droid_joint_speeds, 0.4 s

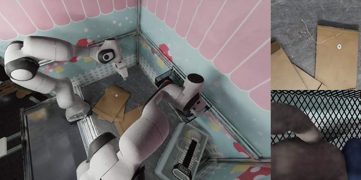R joints 3 17 9 -92 -16 114 64, 661 -208 380, 13 -18 -98, -3 -98 17, 70. L joints -6 -22 4 -143 -27 119 57, 419 229 346, 0 -42 -91, 1 -91 42, 66. Camera 232 -302 1087, 25 44 -86, 87 -49 0

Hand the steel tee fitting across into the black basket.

[0.03, -0.08, 0.02, 0.20, 0.03, -0.28, -0.03, 0.08, 0.00, 0.00, 0.00, 0.00, 0.00, 0.00, 0.00, 0.15]
